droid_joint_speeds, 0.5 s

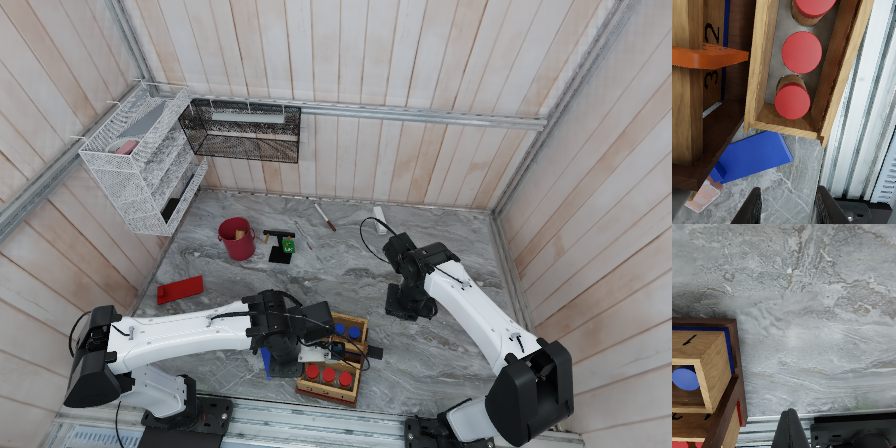R joints 28 86 74 -77 1 35, 225 -185 156, 1 1 -100, -13 -99 -1, 0. L joints -68 85 70 -71 -1 18, 103 58 147, 4 -6 -100, -100 -7 -3, 34. Camera -106 -41 880, 64 4 -77, 9 -100 2

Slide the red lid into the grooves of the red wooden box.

[0.00, 0.00, 0.00, 0.00, 0.00, 0.00, 1.00, 1.12, -0.80, -0.58, 0.11, 0.04, -0.04, 0.63]
